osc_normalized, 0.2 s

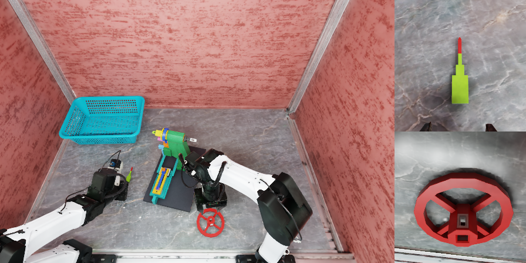R 165 -117 86, -25 -2 -97, 18 -98 -2, 49. L 281 229 53, 69 -7 -72, -12 -99 -1, 40. Camera -123 -66 882, 63 -1 -78, 0 -100 1

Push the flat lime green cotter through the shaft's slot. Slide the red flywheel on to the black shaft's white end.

[-0.002, -0.001, 0.002, 0.004, -0.005, 0.002, -0.04, 0.002, -0.001, -0.003, 0.000, 0.000, 0.000, 0.17]
